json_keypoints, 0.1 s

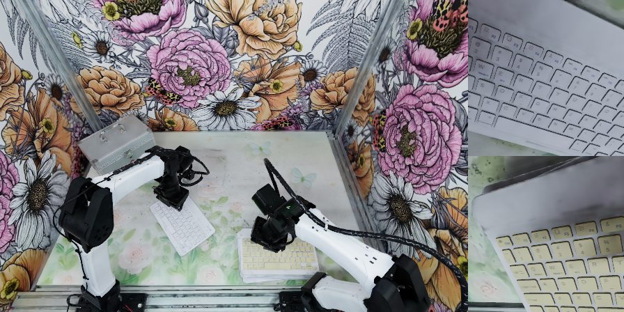R 151 -146 111, 4 29 -96, -32 -90 -29, 40. L 298 143 85, -8 4 -100, -50 -87 0, 40. Camera -147 -66 877, 65 0 -76, -1 -100 0
{"right": {"points": [146.0, -180.8, 226.1, 160.6, -118.7, 120.1, 141.3, -172.4, 102.8]}, "left": {"points": [306.8, 137.7, 204.4, 282.7, 116.7, 84.9, 312.7, 168.8, 84.8]}}

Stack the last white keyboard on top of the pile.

{"right": {"points": [152.7, -136.7, 225.8, 181.8, -76.2, 122.0, 155.6, -126.2, 102.6]}, "left": {"points": [331.3, 155.7, 195.9, 296.0, 127.8, 80.6, 331.7, 176.1, 73.9]}}
